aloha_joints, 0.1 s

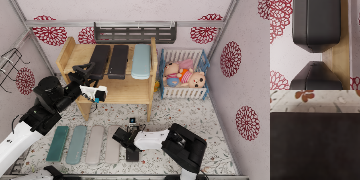R joints 60 102 50 -23 26 57, 232 -49 21, 52 -1 -85, -1 -100 1, 70. L joints -31 64 68 -5 2 89, 323 99 446, 84 -55 0, 0 0 -100, 72. Camera -127 -64 883, 64 0 -77, 0 -100 0
[-0.545, 1.121, 1.191, -0.090, 0.032, 1.562, 0.79, 1.055, 1.774, 0.878, -0.397, 0.462, 0.987, 0.77]

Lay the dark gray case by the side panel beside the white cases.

[-0.545, 1.123, 1.195, -0.102, 0.032, 1.559, 0.32, 1.055, 1.774, 0.878, -0.397, 0.464, 0.987, 1.00]
